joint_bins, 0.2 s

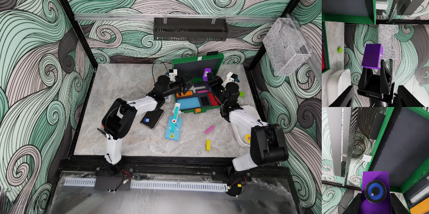R joints 10 87 45 36 -9 70, 454 -190 241, 93 34 -9, 3 -35 -94, 40. L joints -35 114 73 41 27 -90, 423 -93 245, 45 -89 0, 1 0 100, 61. Camera -159 45 956, 50 3 -86, 3 -100 -1

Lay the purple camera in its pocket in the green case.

118 140 141 114 115 97 75 128 128 128 128 128 128 172
